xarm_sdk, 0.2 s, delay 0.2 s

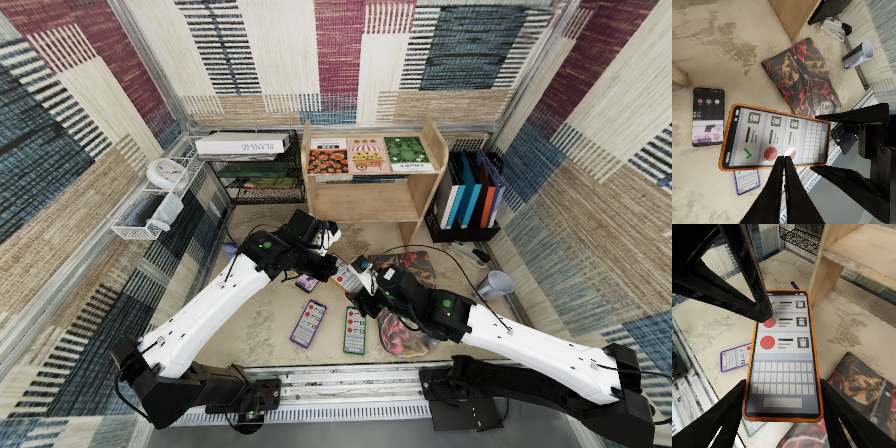R 220 -28 217, 55 56 -62, 71 -71 0, 70. L 256 39 249, 18 -54 -82, -55 -74 37, 0. Camera -24 37 799, 63 -2 -78, -5 -100 -1
right.set_servo_cartesian([220.3, -28.3, 216.7, -180.0, -51.9, 45.2])
right.set_gripper_position(663)
left.set_servo_cartesian([256.3, 38.6, 249.5, 155.5, -25.9, -25.4])
left.set_gripper_position(0)

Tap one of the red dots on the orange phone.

right.set_servo_cartesian([220.4, -28.1, 215.7, -180.1, -51.7, 45.2])
right.set_gripper_position(529)
left.set_servo_cartesian([252.8, 33.1, 245.0, 155.5, -26.0, -25.5])
